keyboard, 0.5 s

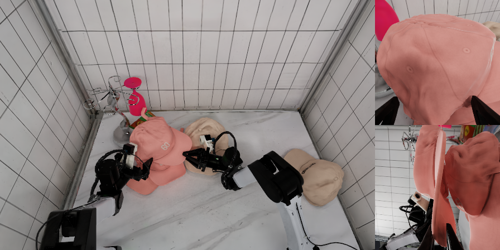R -10 767 476, -98 -8 20, -7 99 8, 14. L -193 765 470, 39 29 88, 92 0 -40, 91. Camera 903, 0 77 64, 100 0 0

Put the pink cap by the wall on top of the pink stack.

R> a1 z19 L> x1
